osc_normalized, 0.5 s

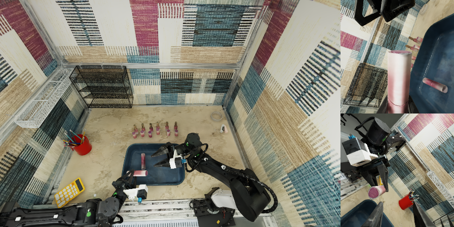R 168 -33 278, -26 97 4, 67 15 73, 43. L 148 74 209, 86 -48 -16, -32 -27 -91, 24. Camera -116 -48 911, 65 -10 -75, -14 -99 2

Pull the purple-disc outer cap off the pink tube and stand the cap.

[-0.086, 0.079, -0.005, 0.041, -0.041, 0.164, 0.07, -0.041, 0.042, 0.038, -0.013, -0.093, -0.029, 1.00]
